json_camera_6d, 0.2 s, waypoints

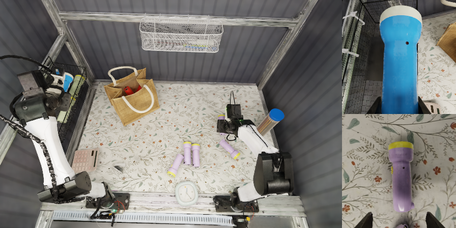R 294 72 992, 3 8 100, 100 9 -4, 60. L -442 -66 721, -31 -20 93, 92 19 35, 38. Camera 968, 0 -53 -85
{"right": {"position": [0.294, 0.072, 0.992], "rotation": [0.091, -0.993, 0.078, 0.995, 0.088, -0.041], "gripper": 0.060}, "left": {"position": [-0.442, -0.066, 0.721], "rotation": [0.241, -0.963, -0.124, 0.920, 0.186, 0.346], "gripper": 0.038}}

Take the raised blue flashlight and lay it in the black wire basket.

{"right": {"position": [0.296, 0.072, 0.990], "rotation": [0.093, -0.993, 0.078, 0.995, 0.090, -0.047], "gripper": 0.061}, "left": {"position": [-0.470, -0.053, 0.716], "rotation": [0.305, -0.952, -0.011, 0.868, 0.273, 0.415], "gripper": 0.000}}
